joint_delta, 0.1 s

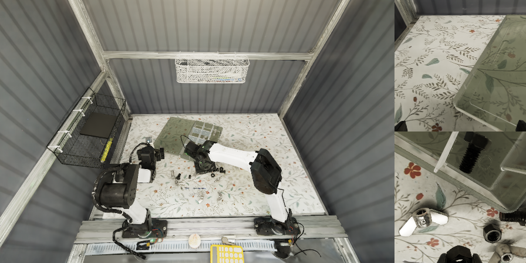R joints 54 122 97 -63 8 44, 262 19 64, 13 -5 -99, 17 -98 7, 21. L joints -2 93 25 43 -13 0, 399 327 81, 89 19 -42, 16 -98 -9, 94. Camera -129 71 877, 63 -1 -77, -2 -100 0

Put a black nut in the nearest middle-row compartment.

R465555682392475329479
